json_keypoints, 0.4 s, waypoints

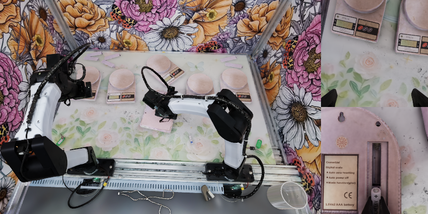R 277 -30 48, 45 -10 -89, -19 -98 1, 10. L 266 362 194, 40 8 -91, 21 -98 0, 93. Camera -167 -12 842, 51 2 -86, 4 -100 0
{"right": {"points": [223.2, -18.7, 155.0, 280.0, -15.8, 48.3, 274.2, -44.8, 48.6]}, "left": {"points": [217.9, 352.2, 303.6, 277.5, 306.7, 194.2, 254.1, 417.2, 193.9]}}

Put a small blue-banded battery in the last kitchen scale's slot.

{"right": {"points": [223.7, -18.2, 164.4, 281.0, -8.9, 57.0, 272.3, -52.6, 57.9]}, "left": {"points": [218.1, 352.2, 303.5, 277.7, 306.7, 194.0, 254.3, 417.3, 193.7]}}
